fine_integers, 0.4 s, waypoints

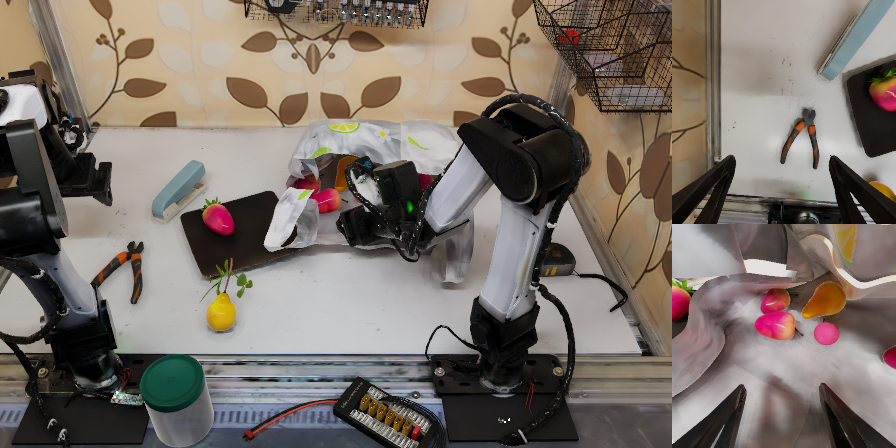R 324 -99 52, 72 44 -54, 52 -85 0, 72. L 252 381 151, 32 2 -95, 7 -100 0, 92. Camera -521 -55 756, 76 0 -65, 0 -100 0
32425,-9861,5175,-24529,-6873,-13413,7158,25223,38127,15146,-30868,-1136,-5133,9220

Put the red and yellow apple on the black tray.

35724,-8135,4565,-22722,-9260,-12619,8450,25168,38071,15108,-30818,-1112,-5160,9220
